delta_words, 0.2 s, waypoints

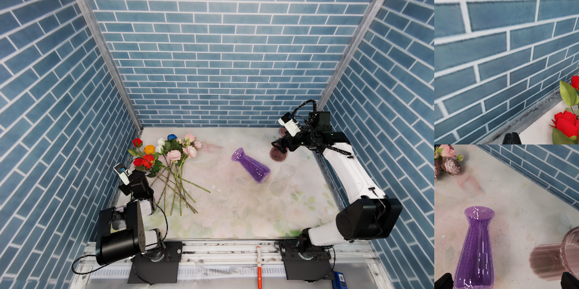R 298 588 544, -45 65 62, 77 -7 63, 92. L -425 720 427, -79 17 59, 60 -1 80, 0. Camera 876, 1 76 65, 100 -1 0

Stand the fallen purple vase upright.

R left 29 down 37 near 5 tipnear 12 cw 3 tipright 6 open 1 L right 0 tipaway 0
